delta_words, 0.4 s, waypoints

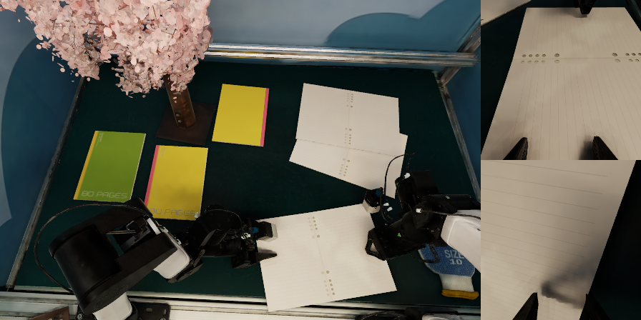R 328 752 158, -16 99 -3, 95 16 28, 41. L 73 767 172, 89 45 10, 12 0 -99, 55. Camera 781, 1 89 46, 100 -1 0

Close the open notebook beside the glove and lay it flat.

R left 19 up 31 near 8 tipaway 10 cw 9 tipleft 9 close 1 L left 15 down 23 near 12 tipnear 3 tipleft 5 open 1
